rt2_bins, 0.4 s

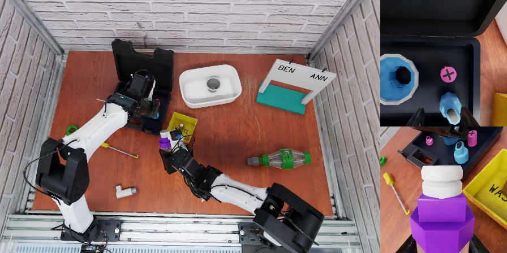R 276 48 84, 59 57 -57, 47 -82 -33, 46. L 450 128 73, 41 -11 -90, -20 -98 3, 41. Camera 67 -30 911, 34 0 -94, 2 -100 1

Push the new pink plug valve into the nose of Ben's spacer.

0 121 126 123 119 100 147 253 128 128 127 127 128 129 137
